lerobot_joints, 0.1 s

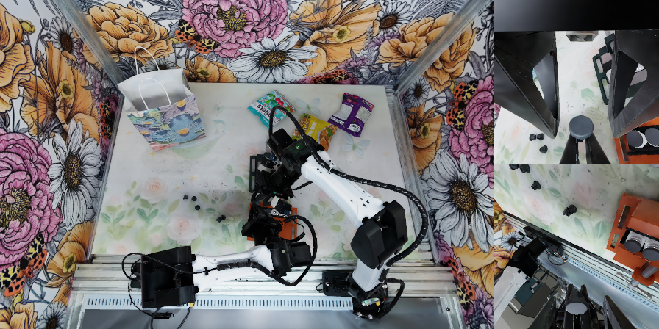R joints 36 115 98 -76 -45 31, 229 11 152, -45 54 -71, -9 -82 -57, 42. L joints -78 106 73 -63 -63 -57, 209 23 141, 86 23 -45, -9 -81 -58, 8. Camera 58 51 912, 35 0 -94, 4 -100 1
{"right_j1.pos": 36.3, "right_j2.pos": 115.2, "right_j3.pos": 97.8, "right_j4.pos": -76.0, "right_j5.pos": -44.8, "right_j6.pos": 31.0, "right_grip.pos": 45, "left_j1.pos": -77.9, "left_j2.pos": 106.2, "left_j3.pos": 73.1, "left_j4.pos": -63.3, "left_j5.pos": -63.2, "left_j6.pos": -57.4, "left_grip.pos": 9}

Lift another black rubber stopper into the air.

{"right_j1.pos": 36.3, "right_j2.pos": 115.2, "right_j3.pos": 97.8, "right_j4.pos": -76.0, "right_j5.pos": -44.8, "right_j6.pos": 30.9, "right_grip.pos": 42, "left_j1.pos": -77.9, "left_j2.pos": 106.2, "left_j3.pos": 73.1, "left_j4.pos": -63.3, "left_j5.pos": -63.2, "left_j6.pos": -57.4, "left_grip.pos": 5}
